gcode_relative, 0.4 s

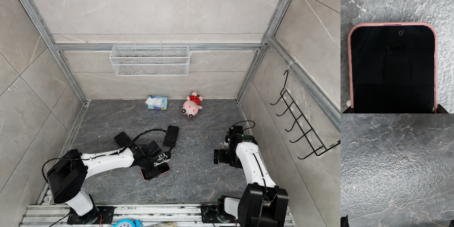R 206 -341 102, 6 -1 -100, -18 -98 0, 91. L 200 25 40, 9 -23 -97, -91 -42 2, 74. Camera -117 -57 888, 64 -1 -77, -1 -100 0

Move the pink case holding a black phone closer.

T2 G91 G1 X-21.6 Y53.8 Z0.0 A-1.5 B0.0 C-11.1 S54.7
